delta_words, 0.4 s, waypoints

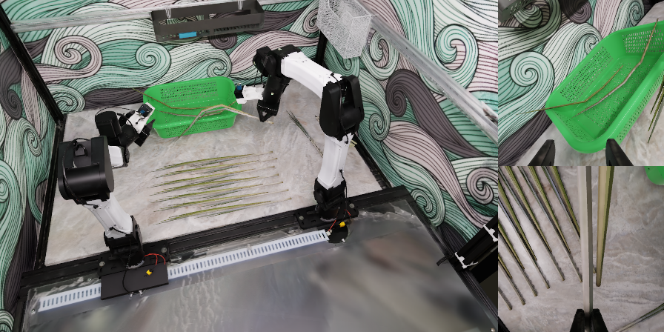R 49 741 859, -23 97 6, 18 -2 98, 6. L -342 739 856, 31 18 93, 75 55 -36, 41. Camera 929, 0 75 66, 100 0 0

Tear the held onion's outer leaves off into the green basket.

R left 9 up 68 near 41 tipaway 1 cw 10 tipleft 9 close 2 L right 50 up 12 away 7 tipaway 1 ccw 1 open 1
